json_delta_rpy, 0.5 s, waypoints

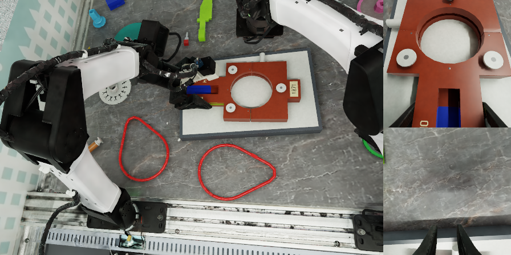R 463 -8 77, 37 4 -93, -1 -100 -4, 25. L 316 118 47, -1 -71 -70, -100 2 0, 72. Camera -1 3 712, 31 21 -93, 7 -98 -20

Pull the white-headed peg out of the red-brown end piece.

{"right": {"position": {"x": -3.4, "y": -0.6, "z": 2.3}, "rotation": {"roll": 0.1, "pitch": 0.4, "yaw": -0.1}, "grip": 0.28}, "left": {"position": {"x": 3.1, "y": -0.3, "z": 0.2}, "rotation": {"roll": 0.0, "pitch": 0.1, "yaw": 1.1}, "grip": 0.33}}
